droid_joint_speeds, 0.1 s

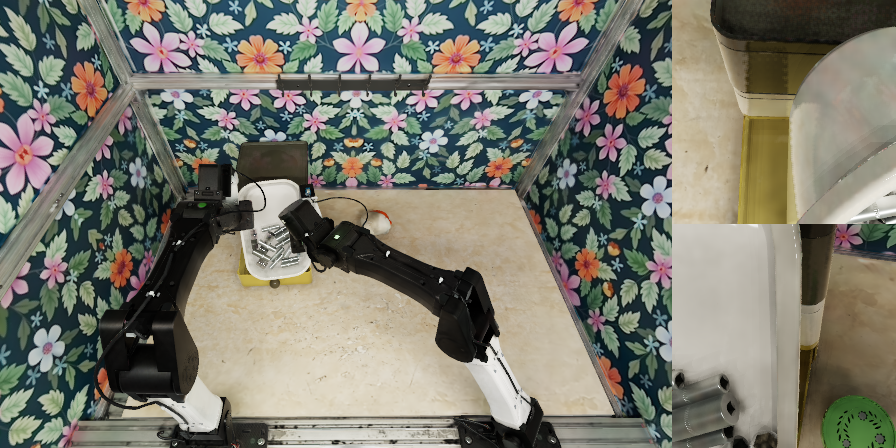R joints 54 130 123 -36 30 29, 426 127 196, 76 21 -62, 23 -97 -5, 6. L joints -2 93 84 -40 1 -6, 444 288 220, 64 -3 -76, 5 -100 8, 5. Camera -115 62 884, 63 -1 -78, -1 -100 0

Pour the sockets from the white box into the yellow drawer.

[0.00, 0.00, 0.00, 0.01, 0.00, 0.00, 1.00, 0.00, 0.00, 0.01, -0.01, -0.01, -0.01, 1.00]
